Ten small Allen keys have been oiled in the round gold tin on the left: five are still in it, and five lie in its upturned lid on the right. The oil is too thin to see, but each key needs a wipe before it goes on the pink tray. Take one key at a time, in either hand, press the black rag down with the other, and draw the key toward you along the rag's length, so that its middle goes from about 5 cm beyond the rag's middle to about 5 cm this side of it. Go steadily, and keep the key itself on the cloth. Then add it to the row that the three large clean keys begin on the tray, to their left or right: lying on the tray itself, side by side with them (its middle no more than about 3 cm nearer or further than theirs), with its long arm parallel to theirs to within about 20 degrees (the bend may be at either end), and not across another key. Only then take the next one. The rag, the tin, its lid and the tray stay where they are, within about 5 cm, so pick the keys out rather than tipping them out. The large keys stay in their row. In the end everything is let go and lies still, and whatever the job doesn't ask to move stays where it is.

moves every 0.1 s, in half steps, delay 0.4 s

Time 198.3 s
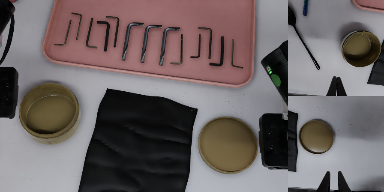C564 R549651306496598521600504503019 L448652316503598521600496503006

hold
hold
hold
L500502496
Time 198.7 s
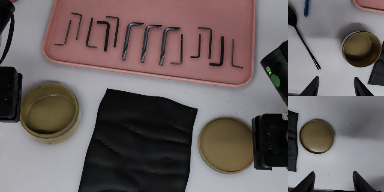C564 R549651306496598521600504503059 L448652316503598521600497503057

hold
hold
hold
hold
hold
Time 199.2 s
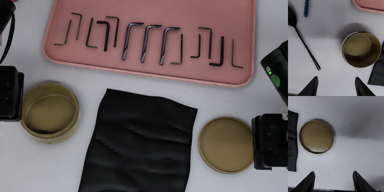C564 R549651306496598521600504503059 L448652316503598521600497503059

hold
hold
hold
hold
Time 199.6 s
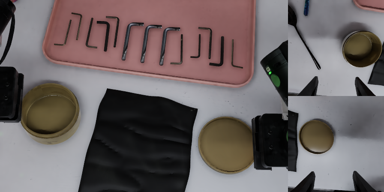C564 R549651306496598521600504503059 L448652316502598520600497503059

hold
hold
hold
hold
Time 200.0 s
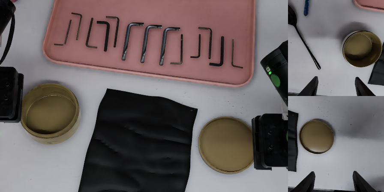C564 R549651306496598521600504503059 L448652316502598520600497503059

hold
hold
hold
hold
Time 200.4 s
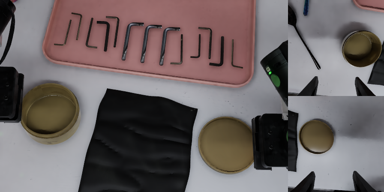C564 R549651306496598521600504503059 L448652316503598520600497503059

done
